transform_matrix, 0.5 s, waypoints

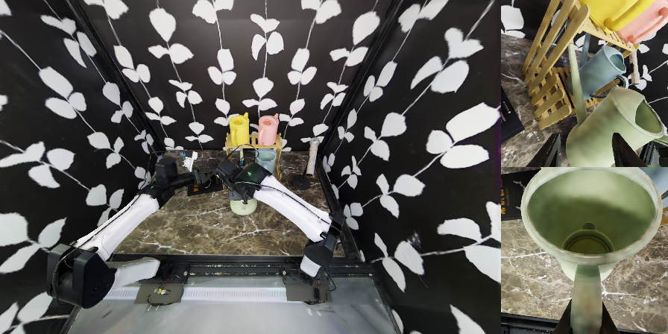R 261 -31 251, 43 6 -90, 10 -99 -2, 18. L 365 125 251, 60 -72 -35, -42 -65 63, 50. Camera -55 -58 799, 64 -1 -77, 0 -100 1
right matrix: 0.899 0.099 0.427 0.261 0.079 -0.995 0.065 -0.031 0.431 -0.025 -0.902 0.251; gripper: 0.018
left matrix: 0.687 -0.417 0.595 0.365 0.229 -0.653 -0.722 0.125 0.690 0.632 -0.353 0.251; gripper: 0.050

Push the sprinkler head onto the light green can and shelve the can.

right matrix: 0.836 0.110 0.537 0.320 0.079 -0.994 0.081 -0.039 0.543 -0.025 -0.839 0.263; gripper: 0.000
left matrix: 0.689 -0.419 0.592 0.364 0.229 -0.648 -0.726 0.125 0.688 0.635 -0.350 0.250
